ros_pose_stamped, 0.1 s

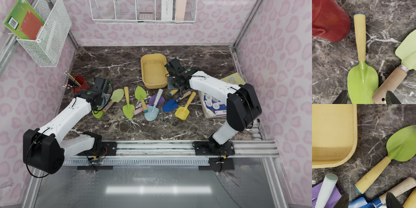R 329 -109 119, 49 6 -87, 7 -100 -3, 45. L 236 305 99, 45 31 -84, 19 -95 -25, 45. Camera -185 -8 877, 46 0 -89, 0 -100 -1
right_pose: {position: {x: 0.3289, y: -0.1094, z: 0.1188}, orientation: {x: -0.966, y: -0.028, z: -0.255, w: 0.024}}
right_gripper: {position: 0.0454}
left_pose: {position: {x: 0.2355, y: 0.3050, z: 0.0985}, orientation: {x: -0.957, y: -0.062, z: -0.243, w: 0.147}}
left_gripper: {position: 0.0447}

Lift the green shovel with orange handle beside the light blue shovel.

right_pose: {position: {x: 0.3149, y: -0.0758, z: 0.1137}, orientation: {x: -0.984, y: -0.042, z: -0.165, w: 0.042}}
right_gripper: {position: 0.0444}
left_pose: {position: {x: 0.2325, y: 0.3105, z: 0.1015}, orientation: {x: -0.954, y: -0.071, z: -0.243, w: 0.163}}
left_gripper: {position: 0.0442}
